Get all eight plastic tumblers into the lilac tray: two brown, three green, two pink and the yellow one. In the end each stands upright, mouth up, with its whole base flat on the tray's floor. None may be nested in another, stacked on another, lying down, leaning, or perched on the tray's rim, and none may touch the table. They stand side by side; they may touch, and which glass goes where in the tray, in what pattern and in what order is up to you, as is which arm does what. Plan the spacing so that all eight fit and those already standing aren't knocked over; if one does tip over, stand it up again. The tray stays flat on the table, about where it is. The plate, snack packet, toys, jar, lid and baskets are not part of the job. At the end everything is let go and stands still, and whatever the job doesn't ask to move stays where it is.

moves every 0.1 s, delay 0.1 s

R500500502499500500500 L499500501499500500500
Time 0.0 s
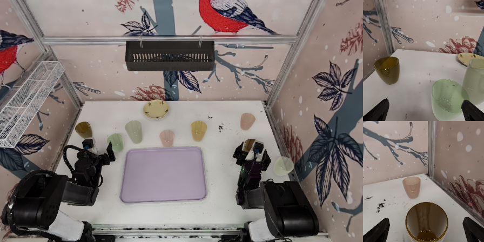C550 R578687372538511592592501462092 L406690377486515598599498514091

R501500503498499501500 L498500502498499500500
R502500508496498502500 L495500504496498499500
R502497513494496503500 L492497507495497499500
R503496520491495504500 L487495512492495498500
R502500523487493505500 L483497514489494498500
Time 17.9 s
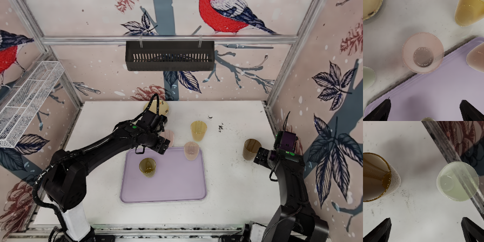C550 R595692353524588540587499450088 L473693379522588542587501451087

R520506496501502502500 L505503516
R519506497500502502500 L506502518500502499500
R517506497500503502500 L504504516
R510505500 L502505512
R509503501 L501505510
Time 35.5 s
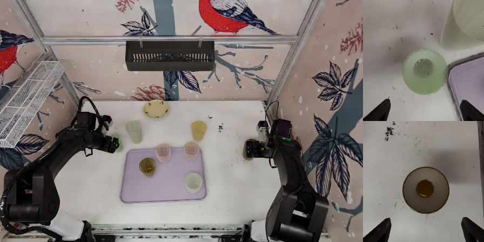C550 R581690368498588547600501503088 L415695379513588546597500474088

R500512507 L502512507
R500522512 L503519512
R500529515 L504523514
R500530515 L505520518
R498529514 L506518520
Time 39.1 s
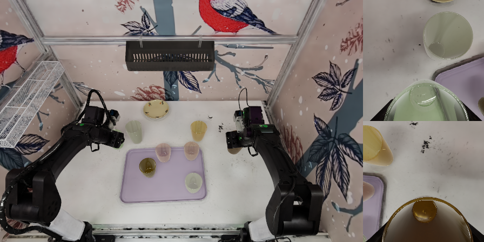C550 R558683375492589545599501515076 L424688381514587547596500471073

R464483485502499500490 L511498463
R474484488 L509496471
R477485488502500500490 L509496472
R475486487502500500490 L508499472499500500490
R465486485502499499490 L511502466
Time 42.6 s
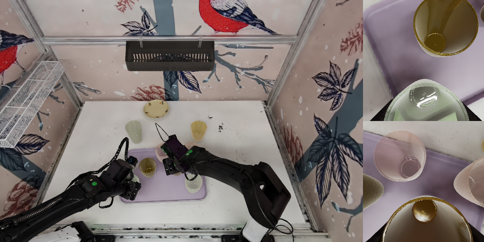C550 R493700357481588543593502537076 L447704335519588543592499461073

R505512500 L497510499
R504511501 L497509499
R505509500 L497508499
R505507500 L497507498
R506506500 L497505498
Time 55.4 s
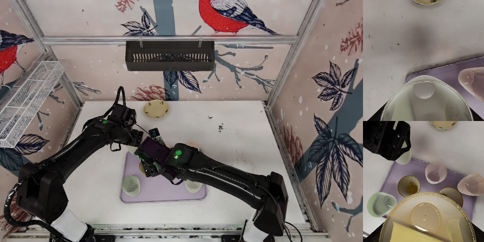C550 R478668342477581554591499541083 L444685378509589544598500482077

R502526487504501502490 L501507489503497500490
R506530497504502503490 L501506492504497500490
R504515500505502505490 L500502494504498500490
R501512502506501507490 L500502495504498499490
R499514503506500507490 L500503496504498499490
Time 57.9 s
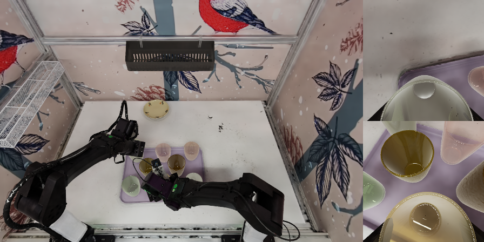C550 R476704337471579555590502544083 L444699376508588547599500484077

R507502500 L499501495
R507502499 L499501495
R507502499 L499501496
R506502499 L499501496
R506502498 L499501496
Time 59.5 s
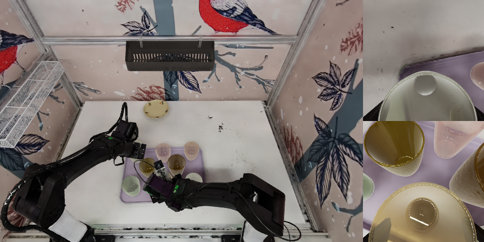C550 R480706336477581554590497543088 L443700373506589545599501485090

R491493504501500504500 L502497505
R491490504501500504500 L502493506
R491486503501500504500 L502490506
R492478503501500504500 L503483506
R494473502501500503500 L503476506
R496463501501497502500 L502466504
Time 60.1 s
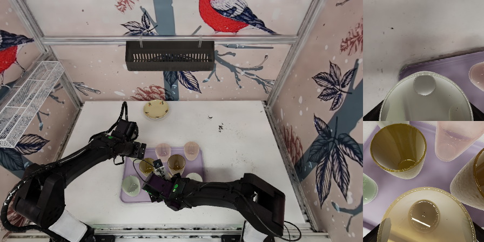C550 R479704336476580555590498543088 L444698374506589545599500485090

R498453500501495502500 L500459502
R503446489501489502500 L497455488
R508445477500485502500 L495455475
R512459472499485500500 L494468468
R509472472498486499500 L495481470
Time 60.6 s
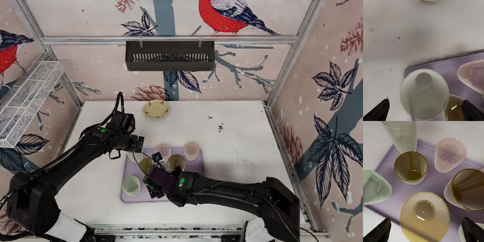C550 R481685334468577555586500551088 L444682370508587548599500484090

R505485475498488498500 L495491478
R503491479497490498500 L494498482
R501492484498493500500 L495503487498498502500
R501491486498494501500 L495504488
R500490486499495502500 L496502489
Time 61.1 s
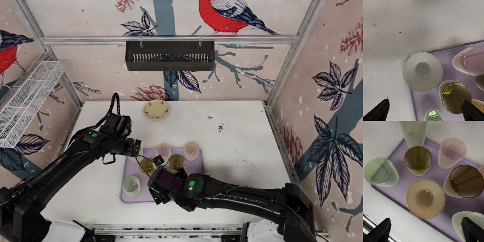C550 R483682328466579551581498558088 L443679364509588547599499484090

R501490486499494502500 L495501489
R501491486499494502500 L495500489
R501493488499495501500 L495501492
R501496488499496501500 L496502493
R501497488498496500500 L496502494
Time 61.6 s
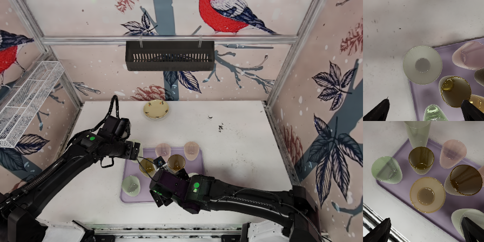C550 R484679326464579550580499561088 L443678361509588547599499484090

R500497490499497501500 L496502494
R500497492499498501500 L496501496
R499497493 L496501497
R500497494 L497502498
R500497495 L497502498
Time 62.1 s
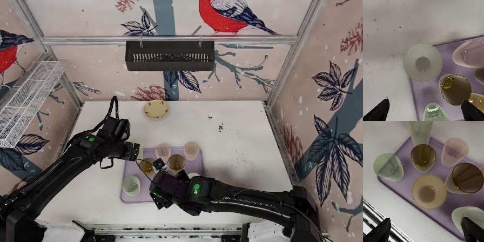C550 R484679325464579549579498562088 L442678360508588547599499484090

R499497495 L497502498
R499497496 L497501498
R500499497 L498500499
R500500498
hold
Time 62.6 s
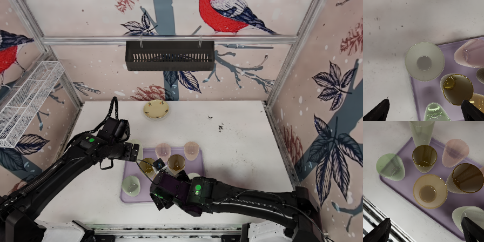C550 R484678324462579549578499562088 L442679360507588547599500485090

R500502499
hold
hold
hold
hold
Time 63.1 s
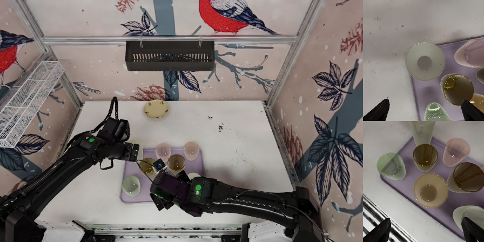C550 R484679323462579548578499563088 L442679360506588547599501485090

hold
hold
hold
hold
hold
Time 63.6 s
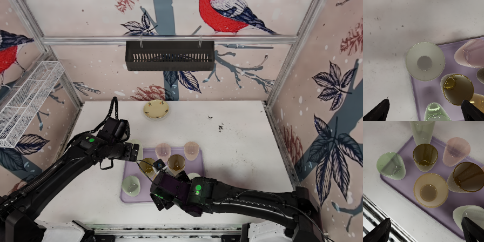C550 R484679323462579548578499563088 L442679360506588547599501485090

hold
hold
hold
hold
hold
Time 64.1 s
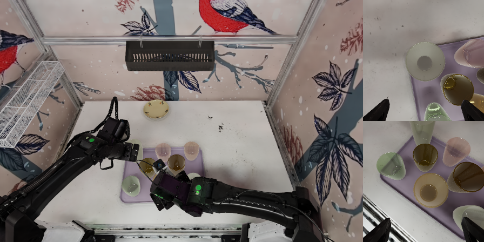C550 R484679323462579548578499563088 L442679360506588547599501485090

done
